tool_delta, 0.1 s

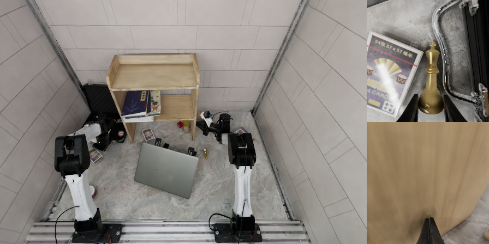R 84 814 685, -89 15 43, 44 1 90, 0. L -473 885 550, -31 95 9, 31 2 95, 30. Camera 909, 0 76 65, 100 0 0

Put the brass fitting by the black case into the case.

R502473513511500501500 L500500500500500500494
